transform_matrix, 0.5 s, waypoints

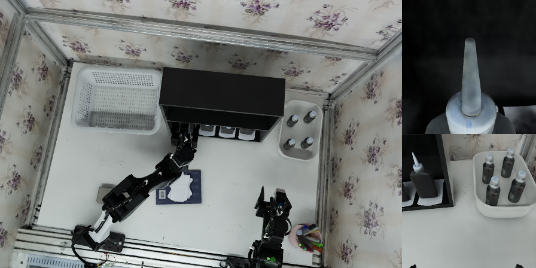R 295 -307 195, 91 -1 -42, -1 -100 0, 71. L 508 53 82, 97 8 -22, 8 -100 -1, 53. Camera 157 -62 1481, 22 4 -97, 20 -98 1
right matrix: 0.421 -0.012 0.907 0.295 -0.004 -1.000 -0.011 -0.307 0.907 0.001 -0.421 0.195; gripper: 0.071
left matrix: 0.218 0.084 0.972 0.508 0.012 -0.996 0.083 0.053 0.976 -0.007 -0.218 0.082; gripper: 0.053

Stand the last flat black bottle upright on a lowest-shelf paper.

right matrix: 0.420 -0.014 0.907 0.295 -0.005 -1.000 -0.013 -0.307 0.907 0.000 -0.420 0.195
left matrix: 0.217 0.083 0.973 0.508 0.011 -0.996 0.083 0.053 0.976 -0.008 -0.217 0.076; gripper: 0.051
